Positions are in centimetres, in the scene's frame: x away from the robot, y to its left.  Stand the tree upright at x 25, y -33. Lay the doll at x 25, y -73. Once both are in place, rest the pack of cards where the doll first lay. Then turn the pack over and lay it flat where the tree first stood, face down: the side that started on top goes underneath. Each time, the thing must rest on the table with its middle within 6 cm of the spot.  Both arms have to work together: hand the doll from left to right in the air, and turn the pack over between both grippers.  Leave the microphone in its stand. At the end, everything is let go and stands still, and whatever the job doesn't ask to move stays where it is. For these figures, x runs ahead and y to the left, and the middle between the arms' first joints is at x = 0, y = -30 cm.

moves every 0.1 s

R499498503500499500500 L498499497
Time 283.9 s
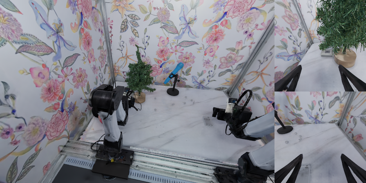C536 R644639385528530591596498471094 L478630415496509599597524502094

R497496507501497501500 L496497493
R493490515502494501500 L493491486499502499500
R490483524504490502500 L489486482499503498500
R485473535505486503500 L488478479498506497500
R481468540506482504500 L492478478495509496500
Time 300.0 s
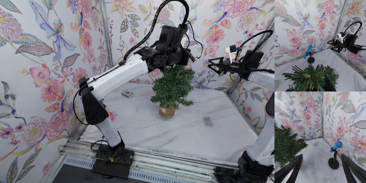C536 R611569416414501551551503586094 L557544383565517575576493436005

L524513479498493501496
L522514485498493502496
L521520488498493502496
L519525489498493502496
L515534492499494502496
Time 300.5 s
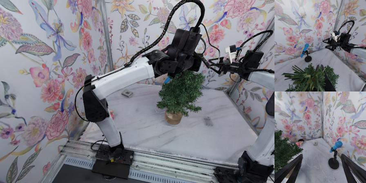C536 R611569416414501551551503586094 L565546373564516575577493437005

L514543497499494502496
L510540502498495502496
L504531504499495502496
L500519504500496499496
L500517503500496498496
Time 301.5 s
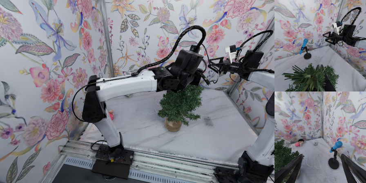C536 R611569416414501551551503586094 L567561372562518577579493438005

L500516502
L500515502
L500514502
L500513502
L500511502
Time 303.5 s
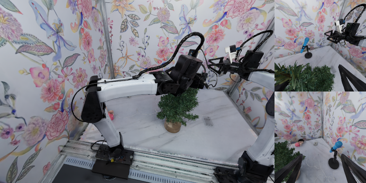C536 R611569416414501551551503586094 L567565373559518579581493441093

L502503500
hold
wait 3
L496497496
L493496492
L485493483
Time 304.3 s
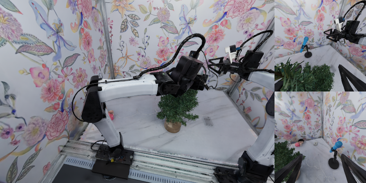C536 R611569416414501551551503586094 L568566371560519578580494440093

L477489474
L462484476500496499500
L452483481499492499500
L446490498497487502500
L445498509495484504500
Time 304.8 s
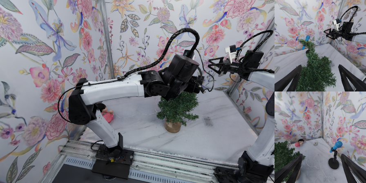C536 R611569416414501551551503586094 L556563362559521578581494441093

L455501514496485504500
L456500519495485504500
L454499524495484503500
L450497528495483502500
L460495519497487500500
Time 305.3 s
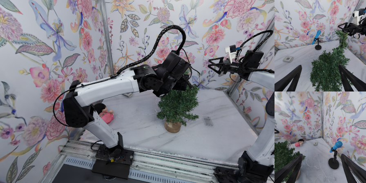C536 R611569416414501551551503586094 L542567371543532585590497456093

L460495516496487500500
L458496515495487501500
L451497519494484501500
L461496513496488500500
L460498508495489500500
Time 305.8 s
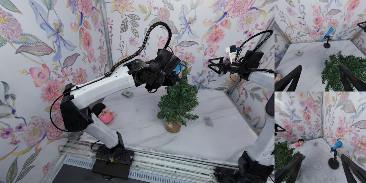C536 R611569416414501551551503586094 L529569378527539588596498472093

L458499507494488500500
L450500509493485501500
L461497505496489500500
L461498500495489500500
L458499499494488500500
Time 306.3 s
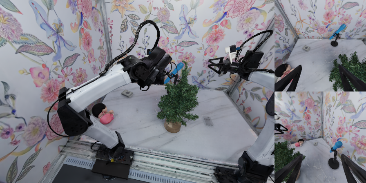C536 R611569416414501551551503586094 L515572381512546588599500486093

L450500501493485500500
L447503499493484500500
L447506496492483500500
L454506495492485500500
L457511498491485501500
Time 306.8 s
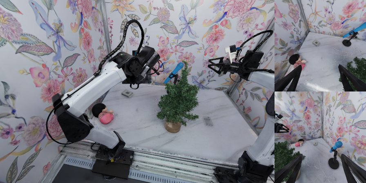C536 R611569416414501551551503586094 L497575383493555583600501508093

L459516501490485501500
L465515501491487500500
L470523503489488500500
L473530506488489500500
L475533509488489500500
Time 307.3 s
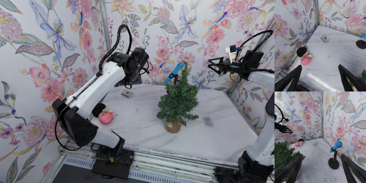C536 R611569416414501551551503586094 L483584386477566571596504528093

L477533510488490499500
L478531511489491498500
L477531512490491497500
L485521508493495498500
L485521507494495497500
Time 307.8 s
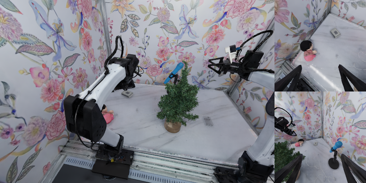C536 R611569416414501551551503586094 L474597390469577556591507541093

L481522506494494496500
L474529507492491495500
L481522505494494497500
L483522504494494496500
L480523502495493495500
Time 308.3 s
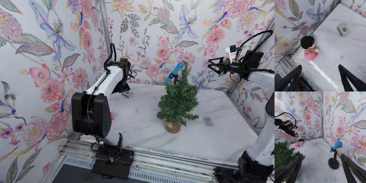C536 R611569416414501551551503586094 L465608391467584544585506552093

L473529501493491494500
L479522500495494495500
L481521499495495494500
L480520498496494494500
L477524497495493493500
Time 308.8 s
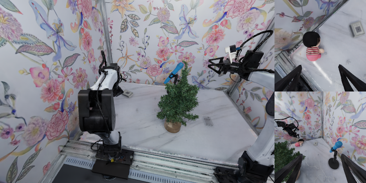C536 R611569416414501551551503586094 L455618390469590532578504562093

L482520497496494495500
L487516498497497495500
L489511498499497496500
L489511497498497497500
L491510497498498498500
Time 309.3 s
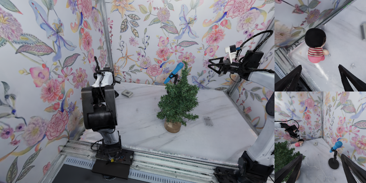C536 R611569416414501551551503586094 L449625389473593526573502568093

L492508497498499498500
L493506497498499498500
L493505497499499499500
L494506497498499499500
L493507496498498499500
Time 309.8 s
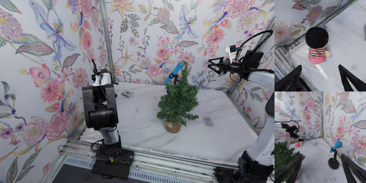C536 R611569416414501551551503586094 L447628388475594524571501571093

L494505496
L496503497
L498501497
L498500498
L498500497
L498500497
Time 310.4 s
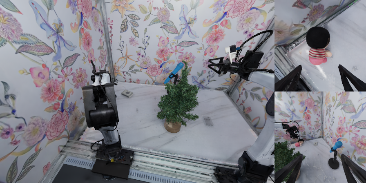C536 R611569416414501551551503586094 L446629388475594523570501571093

L498500497
L499500498
L499500498
hold
hold
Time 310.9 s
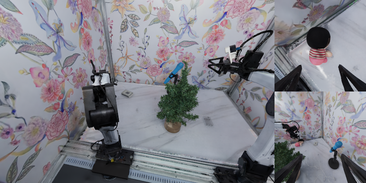C536 R611569416414501551551503586094 L446629388475594523570501571093

hold
L498506499499501500500
L495511499
L491522501500502500500
L489530506502503500500
L488535511503504500500
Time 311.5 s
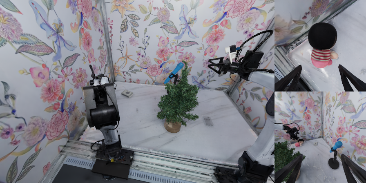C536 R611569416414501551551503586094 L443637385476595519571504571093

L489533516504504500500
L492520518505504500500
L493516520506503501500
L494514518506502501500
L494516515505501500500
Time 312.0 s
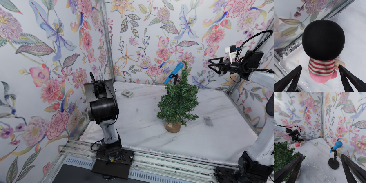C536 R611569416414501551551503586094 L440647388476595520573503569093

L496511512504501500500
L496508512504501500500
L497507512504501500500
L497509511503501500500
L498509509
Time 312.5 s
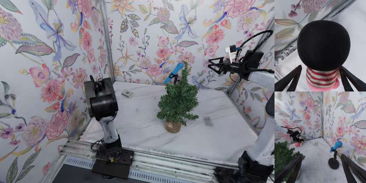C536 R611569416414501551551503586094 L439651389476595521573503568093

L498507509503501500500
L498507508503500500500
L498508508
L499506507
L499503506
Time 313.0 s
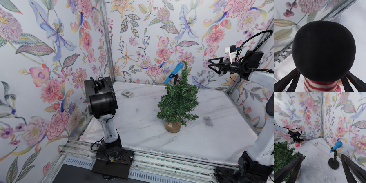C536 R611569416414501551551503586094 L438654391476595522573503568093

L500501505
L500501505
L500501505
L500501504
L501501504
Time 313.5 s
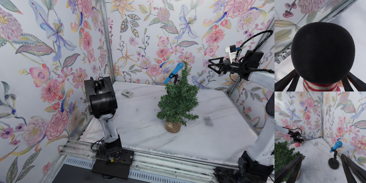C536 R611569416414501551551503586094 L438654391476594523573502568093

L501500503
L500500501501500499460
L501500500500500499460
L500500500500500500460
L500500499500500500460
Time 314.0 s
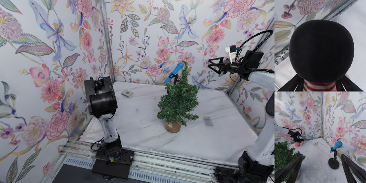C536 R611569416414501551551503586094 L438654392477594524573501568064

L500500499500500500460
L500500499500500500460
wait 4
L501495500
L502491500
L506481502
L508471504
L512460512504501501490
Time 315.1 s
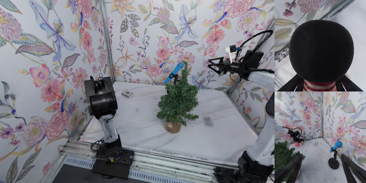C536 R611569416414501551551503586094 L440651391478595522573501568064

L515452519507501501490
L513459517507500501490
L514461518507500501490
L516463520508500500490
L519460523509500500490
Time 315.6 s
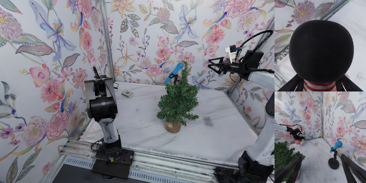C536 R611569416414501551551503586094 L446639398479593529576497565064

L520458528512500500490
L522458530514501500490
L524459531514501500490
L516467523512500500490
L517466523512500499490
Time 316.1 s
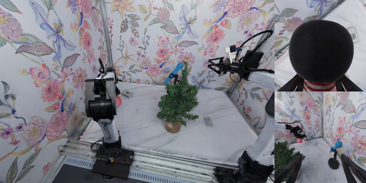C536 R611569416414501551551503586094 L455629407481590540578489561064

L519465524513500499490
L526458530516501498490
L521464526514501499490
L520464524514500498490
L522462524514500497490
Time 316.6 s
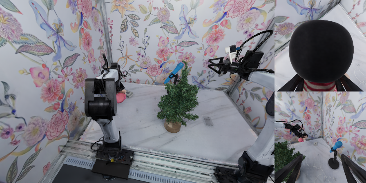C536 R611569416414501551551503586094 L463622413485586549580481557064

L529456528516501496490
L523462524514501497490
L523464521514500496490
L525464520513501496490
L532457523515502495490
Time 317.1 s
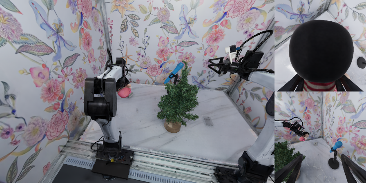C536 R611569416414501551551503586094 L473612418491581559581472551064

L525461521514501496490
L525463519514501495490
L527465518513501494490
L534458519515502492490
L539454522516502490490
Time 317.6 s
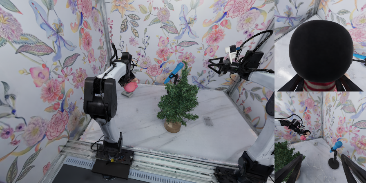C536 R611569416414501551551503586094 L484603422499574567581462544064

L540454523517502488490
L538459522515502488490
L540461522515503486490
L542461523515503484490
L539463521514503484490
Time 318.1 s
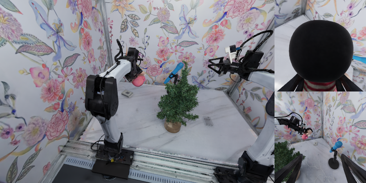C536 R611569416414501551551503586094 L498595427511566574577447536064

R498500500500501500500 L542463523514504482490
R496500499 L544462524514505479490
R496500499 L540464522513505481490
R491500497501502500500 L543463522513506479490
R485499495501503500500 L546461521513506478490
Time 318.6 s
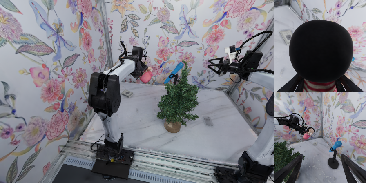C536 R610570417415501552552504585094 L510591433525558577567432529064

R484497494 L542462519513506480490
R478490491502504499500 L546460517513507478490
R475486489503505499500 L548458516513508477490
R477487489503505499500 L542459514512507479490
R474488489503506499500 L546458512512508478490
